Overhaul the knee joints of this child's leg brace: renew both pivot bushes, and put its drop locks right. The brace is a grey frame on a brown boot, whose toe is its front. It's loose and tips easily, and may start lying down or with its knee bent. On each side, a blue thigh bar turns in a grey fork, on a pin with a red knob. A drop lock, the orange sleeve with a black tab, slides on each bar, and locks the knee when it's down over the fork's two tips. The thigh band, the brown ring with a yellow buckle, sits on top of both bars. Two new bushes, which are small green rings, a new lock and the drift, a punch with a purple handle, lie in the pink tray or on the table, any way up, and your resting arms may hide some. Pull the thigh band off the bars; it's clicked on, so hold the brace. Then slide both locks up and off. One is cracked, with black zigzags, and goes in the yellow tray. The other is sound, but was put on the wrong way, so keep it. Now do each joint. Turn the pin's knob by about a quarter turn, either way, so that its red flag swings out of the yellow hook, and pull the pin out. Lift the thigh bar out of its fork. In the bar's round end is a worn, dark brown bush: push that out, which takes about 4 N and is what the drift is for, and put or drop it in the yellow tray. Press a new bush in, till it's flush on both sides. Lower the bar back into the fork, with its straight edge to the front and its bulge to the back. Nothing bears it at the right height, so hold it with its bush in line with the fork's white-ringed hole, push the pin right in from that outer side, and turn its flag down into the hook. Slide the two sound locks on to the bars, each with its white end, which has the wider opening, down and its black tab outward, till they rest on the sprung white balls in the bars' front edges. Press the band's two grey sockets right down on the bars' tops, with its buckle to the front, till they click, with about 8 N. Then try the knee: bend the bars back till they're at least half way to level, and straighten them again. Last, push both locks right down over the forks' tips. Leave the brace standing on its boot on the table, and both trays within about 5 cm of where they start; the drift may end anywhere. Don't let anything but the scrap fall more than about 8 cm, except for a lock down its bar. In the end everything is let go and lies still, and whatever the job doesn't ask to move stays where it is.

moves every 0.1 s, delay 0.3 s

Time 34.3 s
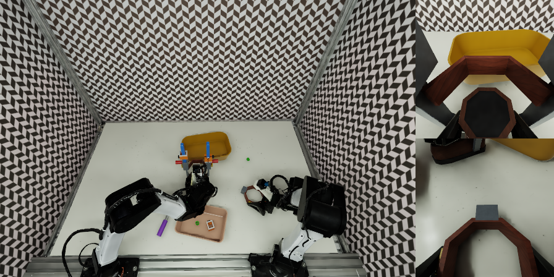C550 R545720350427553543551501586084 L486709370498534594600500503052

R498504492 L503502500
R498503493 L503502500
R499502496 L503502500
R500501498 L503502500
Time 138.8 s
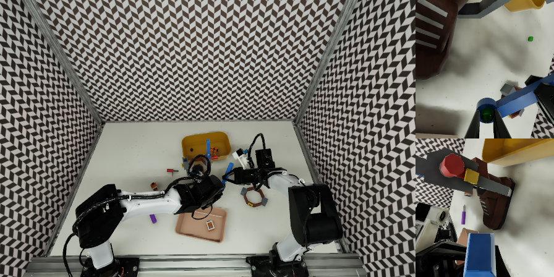C550 R513698359415549518552579532012 L507702345543575550571438533014

R500502500 L498505498
R500502500 L498505498
R501504500500500497490 L498505498
R502505501500501496490 L498505498
R504507502499502495490 L498505498
R505510503499503493490 L498505498
R506511503499504492490 L498505498
R507513504499504491490 L498505499
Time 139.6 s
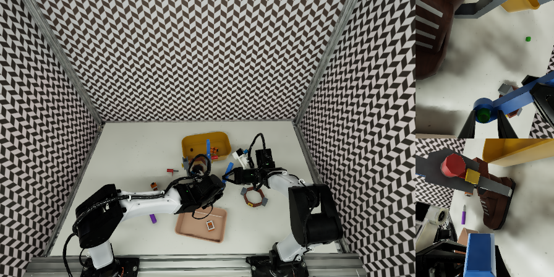C550 R513698359415549518552579532012 L508702345543574551570437533024

R507512505499504492490 L498505499
R507512505499504492490 L498505499
R507511505499504492490 L497504499
R507511505499504492490 L497504500
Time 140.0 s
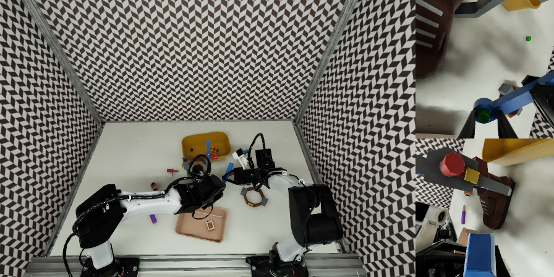C550 R513698359415550518553579532012 L508702345543575551570437533024

R507510505500504493490 L497503500
R507510505500504493490 L497502500
R506509506500503493490 L498502500
R506508506501503494490
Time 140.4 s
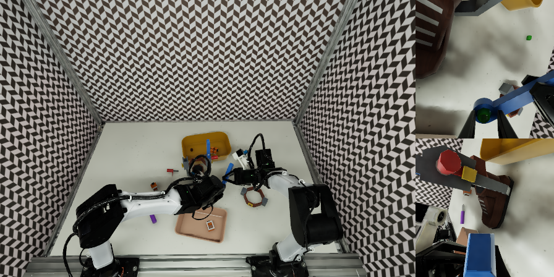C550 R513698359416551517554579531012 L508702345544574551570437532024

R506507506501503495490
R505505507502503496490 L499497500
R505505506502502496490 L500497500
R505505506502502496490 L500496500
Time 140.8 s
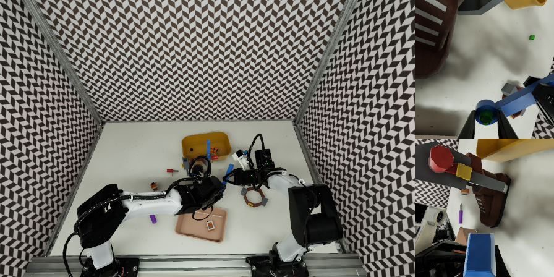C550 R514699358417553517555578529012 L508704344543575550571438533024

R504504505502502497490 L501495501
R503504503 L501495501
R502503502 L501495502
R501502501 L501495501
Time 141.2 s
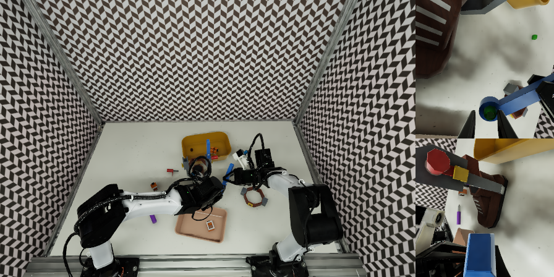C550 R514700359418554519558576529012 L507704344542576550572439533024

L501495501
L502495501
L501495501
R500502499 L501495501
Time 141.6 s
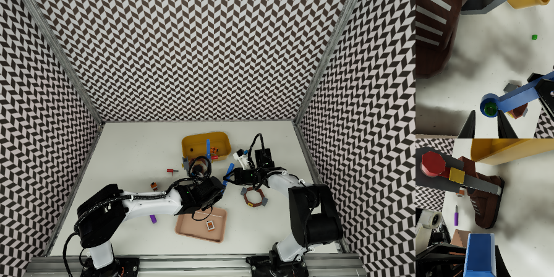C550 R515700360419556520559575529012 L507704344542576550572439533024

R500502498 L501495501
R500502498 L501495501
R500502498 L501495501
R500502498 L501496501
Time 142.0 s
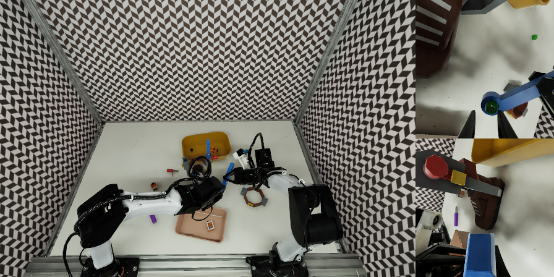C550 R515700360419555521559575530012 L507704344542576550572439533024

R500502499 L501496501
L501496501
L501496501
L501496501
L501497501
L501498501
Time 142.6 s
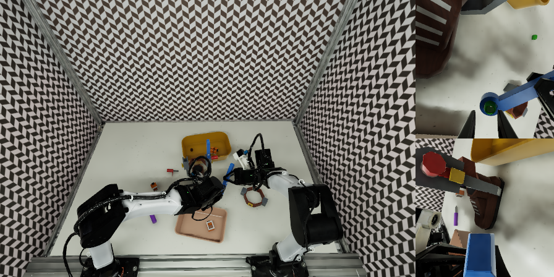C550 R515700360419555520559575530012 L507704344542576550571438533024

hold
hold
hold
hold
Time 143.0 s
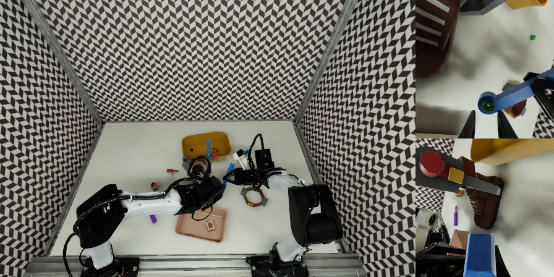C550 R515701360419556520559575530012 L507703344543575550571438533024

L501499501500500499485
L501499501500500499485
L501499500500500499493
hold
hold
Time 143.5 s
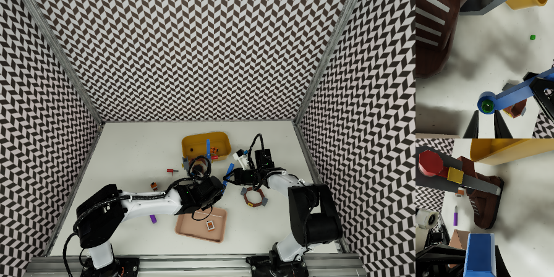C550 R515701360419556520559575530012 L507703344543575550571438533012

hold
R499499499 L500500500
R499499498499499501490 L499500500500500500500
R499499498
R500499498
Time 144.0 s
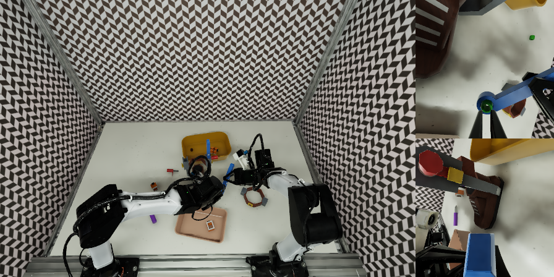C550 R515701360419556520559575530012 L508703344543575550571438533008

R499499498 L499502500
L499502500
L499502500
L499502500
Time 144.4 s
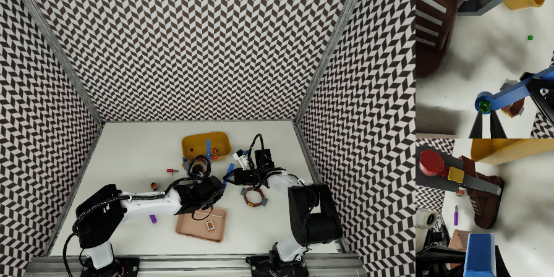C550 R515701360419555520559575530012 L508703344543575550570437533008

L499502500
L499502500
L499502500
L499502500
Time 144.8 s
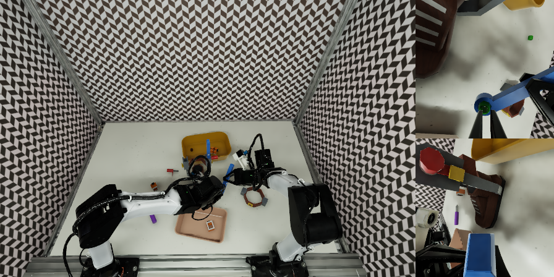C550 R514701359419555519558576530012 L508703344543575550570437533008

L499502500
L499502500
L499502500
L499502499
L499502499
L499502499
L499502499
L499502499
L499502499
hold
L499502499
L499502499
L499502499
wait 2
R499498500
R499497500500499502490
R498496499
R498496499500499503490
R497497498500499503490
R498497498500499503490
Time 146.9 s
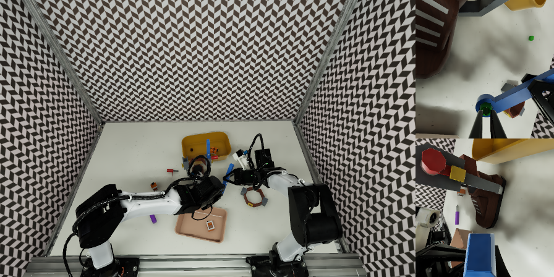C550 R514700359418555519558576530012 L507703344543575550571437533008

R497496498500499503490
R497496498500498503490
R495494497500498504490 L501501500
R495492496500497506490 L501502499
